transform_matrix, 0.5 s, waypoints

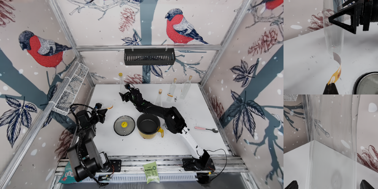R 507 205 167, 76 64 -12, 65 -76 2, 82. L 335 331 149, 84 -45 -31, -49 -87 -8, 3. Camera -125 70 879, 64 -1 -77, -1 -100 0
right matrix: 0.082 0.649 0.756 0.507 0.092 -0.760 0.643 0.205 0.992 0.017 -0.122 0.167; gripper: 0.082
left matrix: 0.233 -0.489 0.841 0.335 -0.216 -0.869 -0.446 0.331 0.948 -0.078 -0.308 0.149; gripper: 0.003

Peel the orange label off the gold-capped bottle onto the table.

right matrix: 0.122 0.661 0.740 0.386 0.126 -0.750 0.649 0.121 0.984 0.014 -0.175 0.199; gripper: 0.044
left matrix: 0.685 0.008 0.728 0.204 0.011 -1.000 0.001 0.430 0.728 0.007 -0.685 0.121; gripper: 0.000
